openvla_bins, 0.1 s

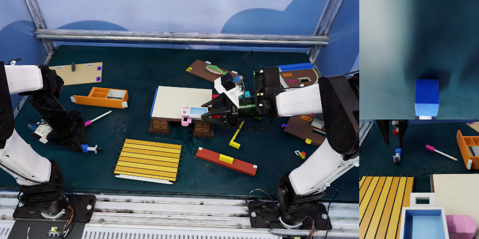R 76 -21 767, -97 11 24, 9 -72 69, 34. L -296 73 801, 33 69 64, 12 -70 70, 36. Camera 686, 0 -68 -74

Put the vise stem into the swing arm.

128 128 128 128 128 128 0 128 129 130 129 127 127 95
